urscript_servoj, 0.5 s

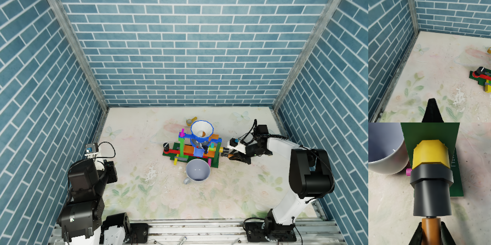R joints 0 101 59 -38 -44 -75, 328 -188 80, 13 70 -70, 98 -19 -1, 21. L joints 11 29 55 -57 -1 -1, 186 343 296, 84 18 -51, 21 -98 0, 0. Camera -126 62 903, 64 -1 -77, -1 -100 1
servoj([-0.0051, 1.7623, 1.0277, -0.6550, -0.7735, -1.3074]) # right
rq_move(199) # right
servoj([0.1848, 0.5001, 0.9522, -0.9906, -0.0218, -0.0124]) # left
rq_move(255) # left

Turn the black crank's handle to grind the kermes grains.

servoj([0.0152, 1.6301, 0.9170, -0.6548, -0.7615, -1.2767]) # right
rq_move(201) # right
